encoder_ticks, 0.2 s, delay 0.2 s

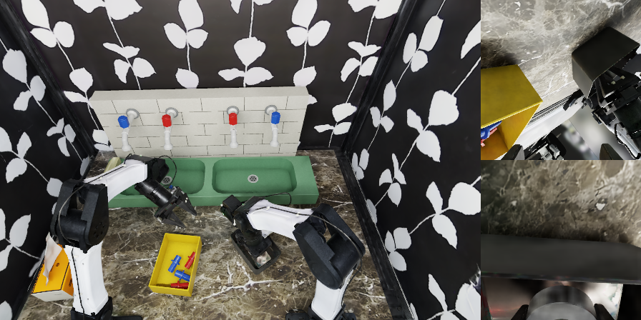R joints 44 100 61 -53 9 96, 226 -128 45, 7 -13 -99, -80 -60 3, 48. L joints -15 117 87 -75 50 -22, 294 94 122, -36 -70 -62, 38 -71 59, 56. Camera -143 -71 889, 67 -1 -74, -1 -100 0
2546,3189,2741,1447,2149,3135,48,1875,3383,3043,1195,2616,1795,56

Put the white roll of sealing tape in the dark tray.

2543,3191,2739,1458,2144,3132,8,1875,3383,3043,1195,2616,1795,56
